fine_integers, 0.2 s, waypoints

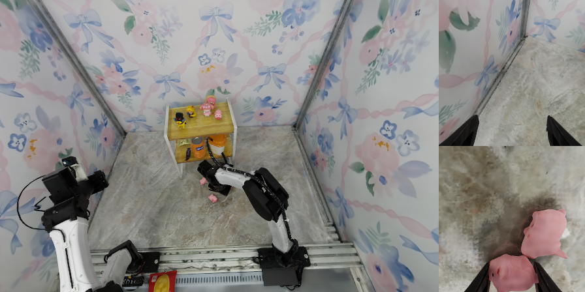R 309 -70 20, 22 -13 -97, -49 -87 0, 44. L 252 433 280, 75 34 -57, 42 -91 0, 77. Camera -100 -71 892, 62 1 -78, -3 -100 -3
30922,-6986,2044,29487,-7736,3865,4402,25202,43280,28017,-25619,-5670,-13399,7692

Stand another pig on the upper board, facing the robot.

30919,-6763,3153,29560,-7750,3963,4004,25240,43274,28069,-25655,-5719,-13284,7662
